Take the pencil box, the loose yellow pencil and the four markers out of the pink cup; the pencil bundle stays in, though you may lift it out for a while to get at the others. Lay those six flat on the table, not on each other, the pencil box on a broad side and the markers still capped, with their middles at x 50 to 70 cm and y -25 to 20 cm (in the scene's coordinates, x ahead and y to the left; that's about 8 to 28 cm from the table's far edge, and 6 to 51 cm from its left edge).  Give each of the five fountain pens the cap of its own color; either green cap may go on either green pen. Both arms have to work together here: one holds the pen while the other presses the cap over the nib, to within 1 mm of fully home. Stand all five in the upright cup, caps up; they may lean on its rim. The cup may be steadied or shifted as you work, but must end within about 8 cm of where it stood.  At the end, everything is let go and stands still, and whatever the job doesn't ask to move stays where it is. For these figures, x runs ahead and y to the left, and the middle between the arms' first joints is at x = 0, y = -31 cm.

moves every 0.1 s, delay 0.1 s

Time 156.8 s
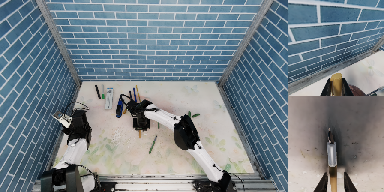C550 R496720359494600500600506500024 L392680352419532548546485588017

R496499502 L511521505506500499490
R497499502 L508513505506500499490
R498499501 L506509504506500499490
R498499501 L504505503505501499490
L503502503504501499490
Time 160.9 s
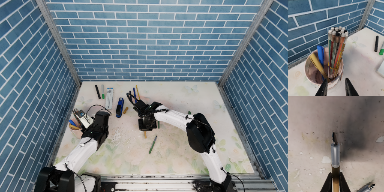C550 R503712357482598511597516516010 L419685355432545558563497577028

R484446527534474534491 L547512520469522497500
R484448522533473533491 L548511521469524498500
R486446519533473532491 L548511520469525498500
R488442516534472533491 L548511519468525498500
R488438515536472533491 L548510519468525498500
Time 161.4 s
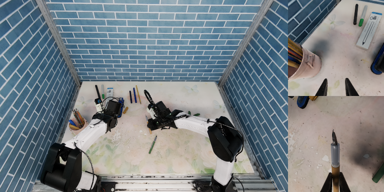C550 R509707361450582528582534547010 L438689366451568555583517553028

R489436513536471533491 L548510518468526499500
R491435511537471533491 L548510516468526499500
R493434508538470533491 L548510514467527499500
R495434504538470532491 L547510514467527499500
R497433501539469531491 L547510514467527499500
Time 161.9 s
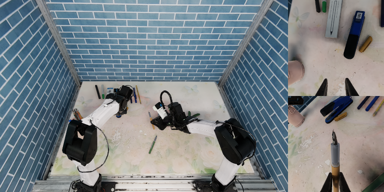C550 R513700365422554531555537575010 L457691379469586540595526518028

R499435499540469530491 L539517517469526499500
R502443497539470529491 L532524519471525499500
R505456496535472525491 L515536515474522500500
R508463495532474523491 L504544513476520501500
R506466494526479518491 L494539508481515502500
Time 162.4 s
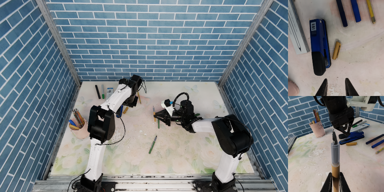C550 R517689369404518520524519595010 L473698392481596521596523482028

R504468494521483515491 L491531507486512501500
R500468493517487511491 L493516501491508501500
R498470494514491508491 L497506499494505500500
R498475495510493505491 L499501498496503500500
R498479497508495504491 L499503498497502501500
